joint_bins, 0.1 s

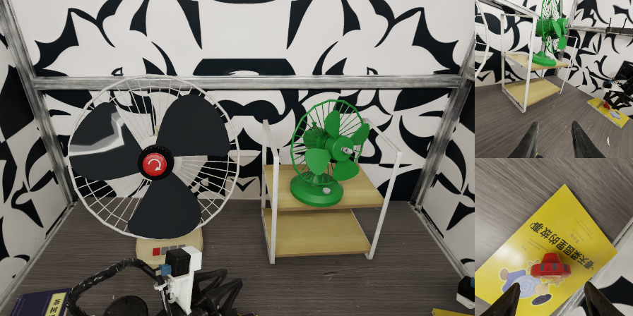R joints -40 94 57 -42 -11 -75, 262 -487 62, 27 3 -96, 56 -82 14, 70. L joints -39 90 24 71 5 -14, 301 20 206, 68 -73 5, -72 -66 23, 35. Camera -52 6 671, 85 0 -52, 0 -100 0

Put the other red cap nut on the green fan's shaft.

128 129 127 130 128 128 193 128 128 128 128 128 128 100
